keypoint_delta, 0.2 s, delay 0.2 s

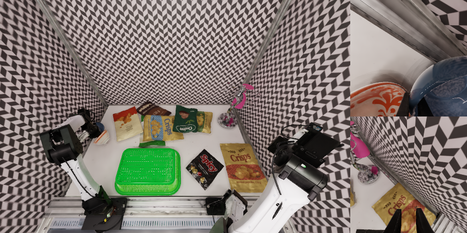R 428 447 216, 58 59 57, 70 0 -72, 18. L -561 761 459, -11 98 15, -58 -19 79, 10. Camera 793, -1 77 64, 100 1 0

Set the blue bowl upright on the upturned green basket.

R500500500497500503503500497 L501497500502501494494498506
